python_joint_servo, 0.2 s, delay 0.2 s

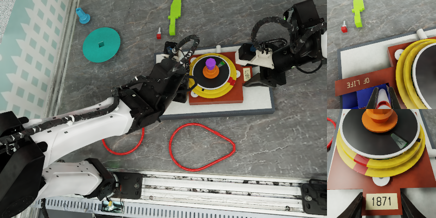R joints 17 109 62 -28 -44 -69, 318 -85 51, -2 71 -70, 100 3 -1, 50. L joints -42 84 36 0 -20 -21, 304 112 75, 70 -15 -70, -21 -98 -1, 11. Camera -1 3 712, 31 21 -93, 7 -98 -20
right.servo_j([0.301, 1.905, 1.085, -0.494, -0.765, -1.196])
right.gripper.move(0.050)
left.servo_j([-0.742, 1.473, 0.630, -0.005, -0.355, -0.371])
left.gripper.move(0.011)

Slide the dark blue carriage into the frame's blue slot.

right.gripper.move(0.009)
left.servo_j([-0.736, 1.464, 0.615, 0.014, -0.353, -0.364])
left.gripper.move(0.024)
